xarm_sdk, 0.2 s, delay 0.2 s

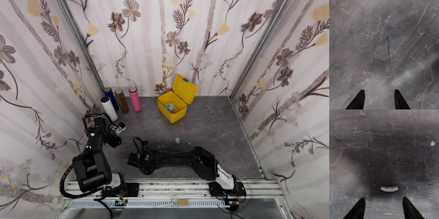R 155 161 47, 41 13 -90, 20 -98 -5, 53. L 270 362 78, 28 -20 -94, -58 -82 0, 41. Camera -131 62 897, 63 -1 -77, -1 -100 1
right.set_servo_cartesian([155.1, 161.2, 47.4, -177.0, -25.4, 10.2])
right.set_gripper_position(449)
left.set_servo_cartesian([270.0, 361.8, 78.3, -179.9, -20.2, -35.2])
left.set_gripper_position(348)

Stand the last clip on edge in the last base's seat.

right.set_servo_cartesian([158.1, 155.5, 18.3, -180.0, -25.9, 10.9])
right.set_gripper_position(454)
left.set_servo_cartesian([270.1, 361.9, 78.6, -179.9, -20.2, -35.2])
left.set_gripper_position(349)
